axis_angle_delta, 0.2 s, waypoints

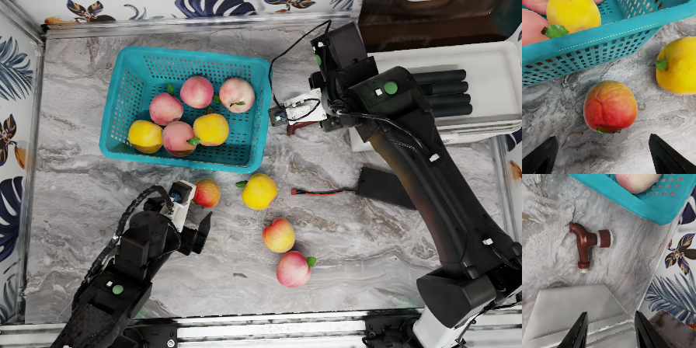R 471 -120 183, 41 7 -91, 88 23 42, 43. L 280 162 76, 60 -30 -74, -46 -89 -1, 88. Camera 218 -2 787, 18 1 -98, -4 -100 -2

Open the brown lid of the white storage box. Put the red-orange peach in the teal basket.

right position: -0.9 0.4 -3.2; rotation: -0.18 0.98 0.01 6.3; gripper: 4.2
left position: 0.0 0.0 0.0; gripper: 8.9
